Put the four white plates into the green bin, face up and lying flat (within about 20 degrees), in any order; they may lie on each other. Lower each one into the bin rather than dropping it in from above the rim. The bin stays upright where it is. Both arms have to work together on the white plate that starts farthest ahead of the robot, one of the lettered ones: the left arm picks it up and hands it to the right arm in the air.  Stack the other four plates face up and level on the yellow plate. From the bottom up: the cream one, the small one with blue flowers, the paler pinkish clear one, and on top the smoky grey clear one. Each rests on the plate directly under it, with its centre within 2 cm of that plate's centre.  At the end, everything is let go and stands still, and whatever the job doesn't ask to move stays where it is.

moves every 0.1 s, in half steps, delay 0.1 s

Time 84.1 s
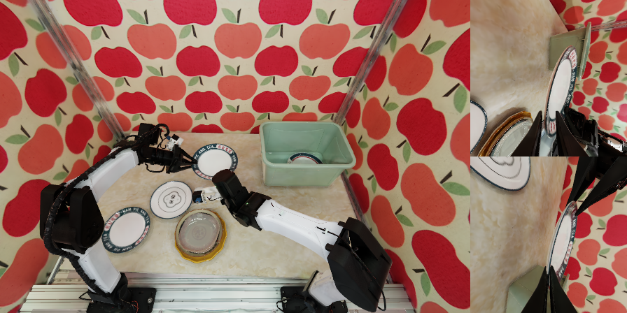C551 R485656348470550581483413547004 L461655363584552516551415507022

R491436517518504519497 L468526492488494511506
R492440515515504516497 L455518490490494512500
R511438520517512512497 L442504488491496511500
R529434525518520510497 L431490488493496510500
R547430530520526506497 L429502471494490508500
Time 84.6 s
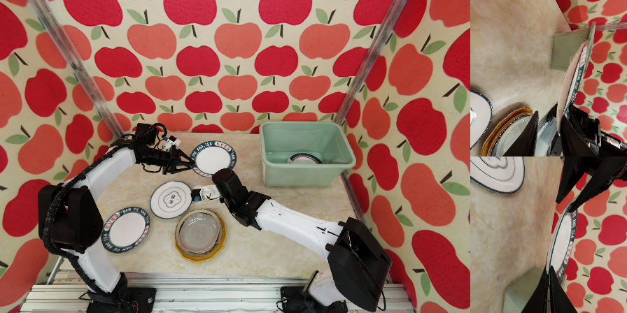C551 R484653349469547583485412545004 L457655362583554515553416510030

R561424536521534505497 L429524451493484510500
R575416539524540505497 L430538434491478511500
R577412535524540505497 L434532438497476511500
R571418526520538503497 L438524448501476510500
R570418522520536503497 L438524454501474510500
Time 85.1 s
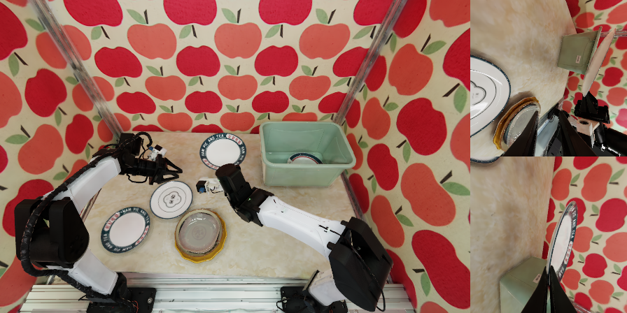C551 R492650354482543589488410541005 L446658353580556520554418518030

R574418521518538502497 L438530454500472508500
R577426518517538503497 L438532451498472510500
R579430517514540503497 L438532451498472510500
R580432515513540505497 L438532451498472510500
R580436515511542506497 L439536450497474508500
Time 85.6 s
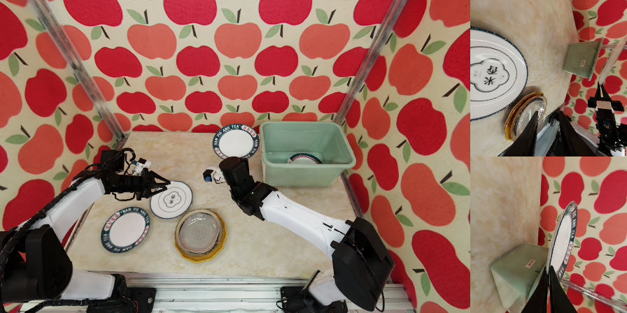C551 R501644359499538592492408538005 L435662343575558531552419526030

R582442514511544506497 L439538447495474510500
R583450513510546507497 L439538447494474508500
R582460511507546507497 L440538444494474508500
R580470512504546507497 L442540442494476508500
R580478512503546506497 L444542437494476508500
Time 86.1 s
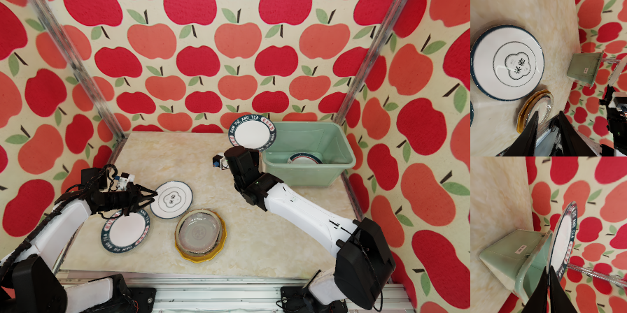C551 R512637363516535592500407536005 L426665335569559542549419534030

R580486512501546507497 L448546433491478508500
R580486510501548507497 L448546430490478507500
R582486508503548506497 L453546429489480505500
R582484505503548506497 L454548428487480504500
R582486503503548506497 L460548425486482502500
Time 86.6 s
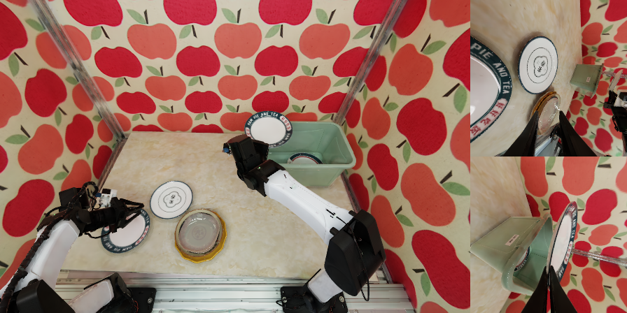C551 R524635368536537585514407535005 L413670324558561554544421542030

R582486503504548504497 L463546422486484500500
R582486500504548504497 L469544423487486498500
R584488498504548502497 L473544421489488497500
R582486497504548502497 L480538423490488495500
R582486497504548499497 L484534427495490494500
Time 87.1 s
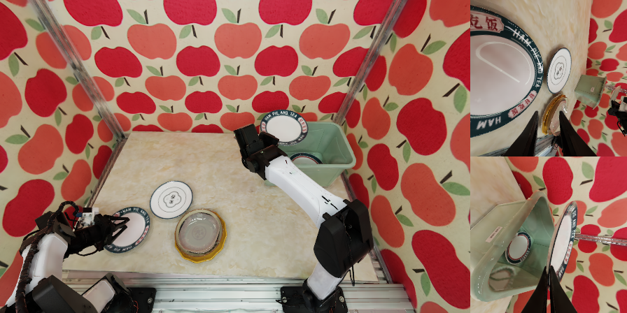C551 R535635373553540575527409530005 L401676314547564560538423552030

R579486494503548497497 L487532430496490493500
R580486491502546496497 L488532432497490491500
R578486490500546497497 L489532436497490491500
R578486487499546496497 L489530439499492493500
R577486485500544494497 L493532443499492493500
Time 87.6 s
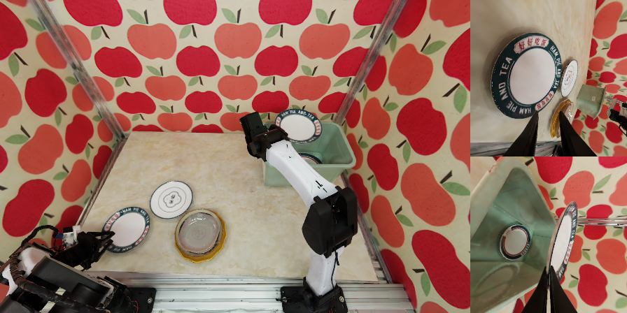C551 R546635378565543562538410523005 L390680304536564568532423556030

R570490481499540490497 L499532449497494491500
R563490477498536489497 L508530456496496493500
R548486475498526486497 L521522470495502491500
R543484473499524484497 L525520474495502489500
R540482473499522484497 L523522475493500487500
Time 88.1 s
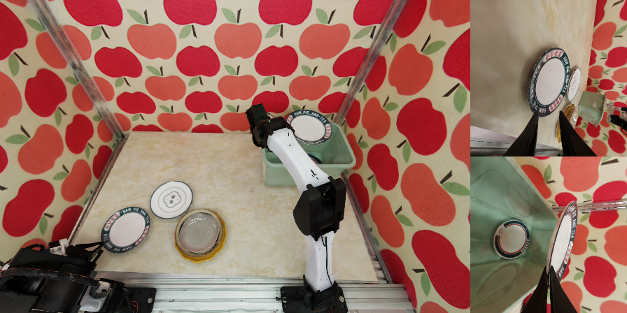C551 R553636380573546550545412516005 L383684297529563572530423556030

R540480479500522486497 L521522475495498486500
R540480479499522484497 L521522475493498487500
R542482477498520483497 L521520478495498489500
R539480477498520483497 L521520478495498489500
R539480477498520483497 L520520481495498489500
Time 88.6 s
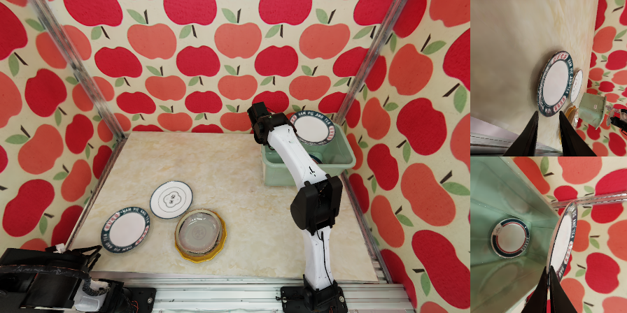C551 R556636381575547546547413512005 L380686295526563573528422557030

R536478477499518482497 L526518484495500486500
R532480473498514480497 L529514487495502486500
R528480471498512480497 L533512488495502486500
R526480473498510480497 L534510490495502486500
R525480474496510481497 L533510491495502486500
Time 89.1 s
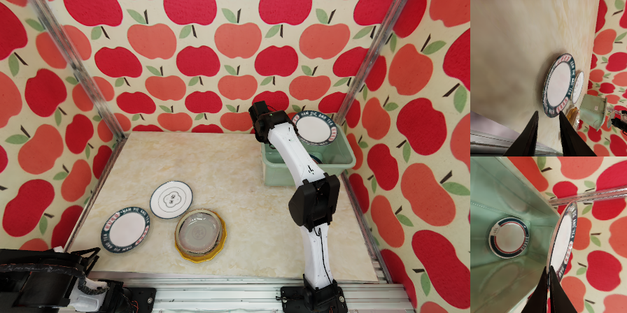C551 R557636381577547543548413510005 L379687294525563574527422557030

R525480474496510481497 L534508490495502486500
R523476478498510483497 L530506491496502487500
R519476482500508486497 L524502494498502489500
R514480489500506489497 L517500498497502491500
R509484495502502493497 L511498500
